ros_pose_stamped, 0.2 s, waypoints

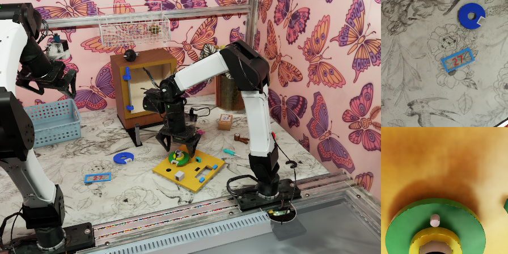R 227 -100 67, 2 -9 -100, -70 -71 5, 88. L 212 238 335, 37 -24 -90, -54 -84 0, 93. Camera -685 148 715, 82 -26 -51, -30 -95 0
right_pose: {position: {x: 0.2272, y: -0.0998, z: 0.0672}, orientation: {x: 0.924, y: -0.380, z: 0.026, w: 0.037}}
right_gripper: {position: 0.0879}
left_pose: {position: {x: 0.2119, y: 0.2385, z: 0.3354}, orientation: {x: 0.934, y: -0.275, z: 0.219, w: 0.066}}
left_gripper: {position: 0.0934}

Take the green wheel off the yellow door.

right_pose: {position: {x: 0.2342, y: -0.0942, z: 0.0549}, orientation: {x: 0.926, y: -0.377, z: 0.025, w: 0.019}}
left_pose: {position: {x: 0.2118, y: 0.2383, z: 0.3354}, orientation: {x: 0.934, y: -0.275, z: 0.218, w: 0.067}}
